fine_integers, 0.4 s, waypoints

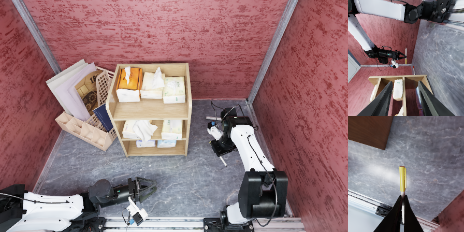R 273 -281 155, 11 12 -99, 42 -91 -6, 8. L 112 -4 177, 28 -96 -8, -8 6 -100, 51. Camera -139 -87 905, 64 1 -77, 1 -100 0
27260,-28087,15466,-29721,-6467,-1962,823,11235,-396,17660,-3756,21669,-20184,5149

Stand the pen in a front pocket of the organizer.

22294,-23458,18208,-29433,-5379,-2026,374,10277,-1770,19417,-2611,21025,-20715,4990
